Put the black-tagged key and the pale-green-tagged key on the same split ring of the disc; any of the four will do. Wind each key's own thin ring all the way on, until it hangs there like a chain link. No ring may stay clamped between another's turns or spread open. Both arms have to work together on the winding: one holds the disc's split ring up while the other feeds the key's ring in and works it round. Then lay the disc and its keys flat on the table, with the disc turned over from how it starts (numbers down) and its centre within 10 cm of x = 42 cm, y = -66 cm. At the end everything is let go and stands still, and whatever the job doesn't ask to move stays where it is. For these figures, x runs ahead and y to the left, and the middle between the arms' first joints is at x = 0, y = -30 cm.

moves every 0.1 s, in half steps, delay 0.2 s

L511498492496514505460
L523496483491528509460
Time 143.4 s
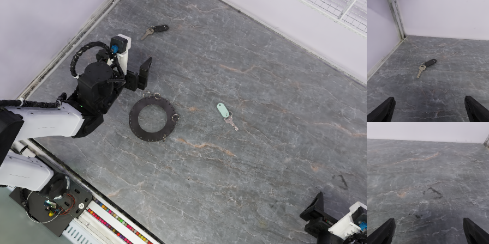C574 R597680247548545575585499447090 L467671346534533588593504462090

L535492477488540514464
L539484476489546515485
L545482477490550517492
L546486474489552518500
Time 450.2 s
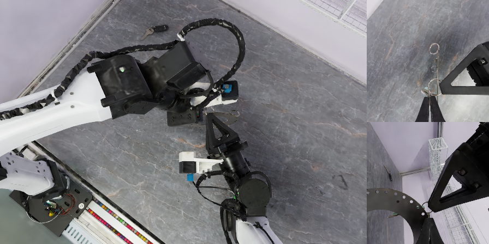C574 R516652295458484589524403494002 L512648299551585513506511401002

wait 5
L502496496
L504494495
L506492495
L508490494
R498506501 L511490495
R498508501 L511488495
R498508501 L511490495
R498508501 L511490495
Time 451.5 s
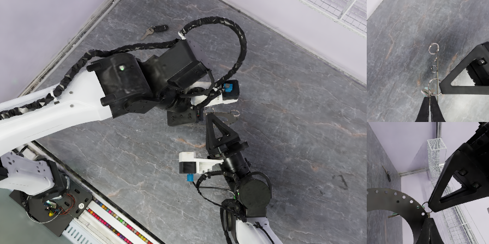C574 R516651295458483589524403493002 L512647299550586512506511401002

R498510501 L512492496
R500510503 L512492496
R500508503 L512492496
R498508501 L512492496
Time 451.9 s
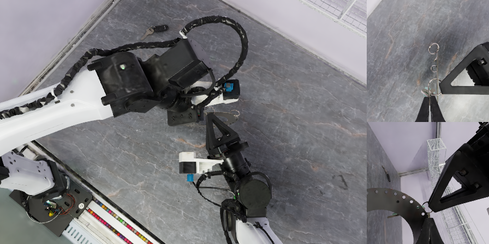C574 R516651295458482589524403492002 L512647299550586512507510401002

R498508501 L511492495
R498508501 L509492496
R498508501 L509492496501502494499
R498508501 L509492496499504496499
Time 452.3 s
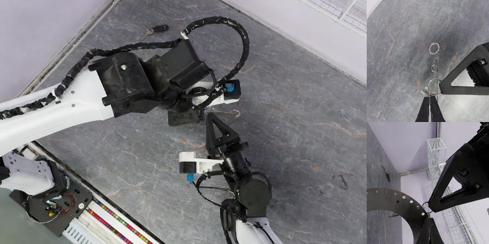C574 R516651295458482589524403492002 L512647299549586513507511401002

R498508501 L509492496499504496499
R498508501 L509492496499504496499
R498508501 L508494497499502496499
R497508502 L506494495
R498508501 L506494495
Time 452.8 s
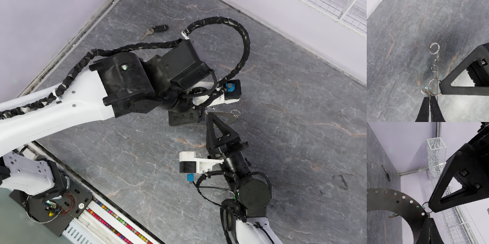C574 R516651295458482589524403492002 L512647299549586513507511401001

R498508501 L506494495
R498508501 L508494497
R498508501 L506494495
R498508501 L506494495
R498508501 L506494495
R498506501 L508494497
R498506501 L506494495
R498508501493496508499 L508494497
R498506501489496518499 L509494496
R498506501484494526499 L509494496
R498508501482492533499 L509494496
R498508501480492534499 L511494495
R498508501482492536499 L511496495
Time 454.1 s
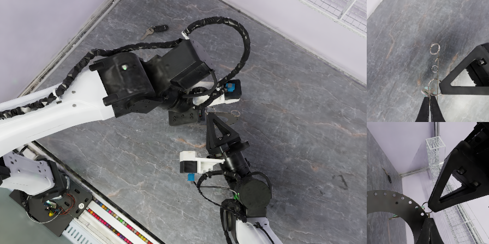C574 R516651295459482589531405496002 L512647299549586513507511401001

R498508501480490537499 L512496496
R496508501480490537499 L514496495
R496508501480490537499 L514496495
R496508501480490537499 L514496495499504496499
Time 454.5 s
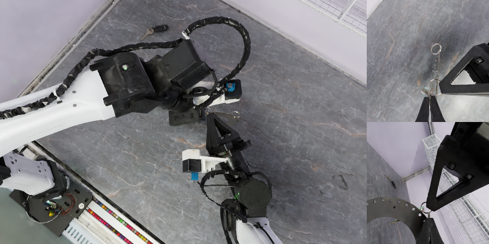C574 R517651295459483589546411504002 L512647299549586513507511401001

R494506499482490536499 L512494493501504494499
R493506500482490536499 L512496493501504494499
R493506500484492526499 L512494493501502494499
R493506500490492517499 L512494493499502496499
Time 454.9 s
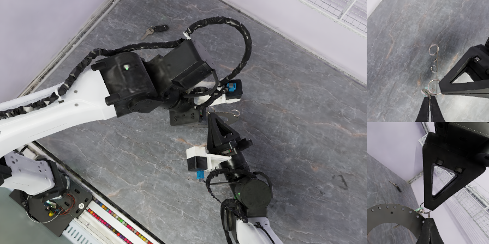C574 R517651296459483590558419511001 L513648299549586513507511401001

R492506499493494510499 L512494493499502496499
R492506499495494506499 L512494493499504496499
R492506499495496504499 L512494493499504496499
R492506499 L512494493499504496499
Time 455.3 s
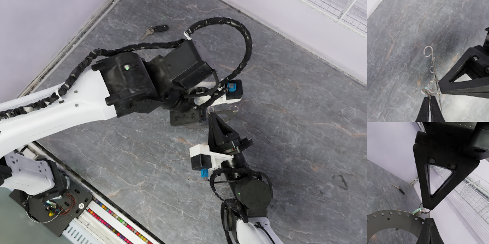C574 R517651296460483590566427516001 L513648299549586513507511401001

R490506500 L511494495498502494499
R489506498 L510494493498502494499
R489506498 L510494493499502496499
R489506498 L510494493501504494499
R489506498 L510494493499504496499
R489506498 L510494493499502496499
R489506498 L510494493498502494499
R489504498 L512492493501500492499
R489506498 L515488494502496489499
R489506498 L517486493502492486499
R489506498498494501499 L518484494503490483499
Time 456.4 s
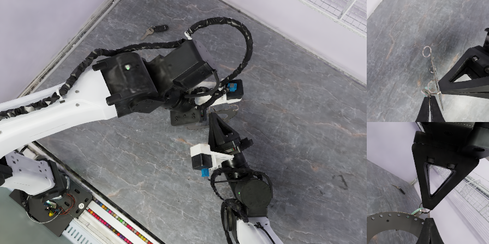C574 R517651296460483590567427516001 L513648299549586513508511401001

R486506498498492501499 L518482494503490480499
R485506496500492500499 L517478493505490479499
R482504496500492500499 L515474494505490479499
R479504495500490500499 L517472493505490476499
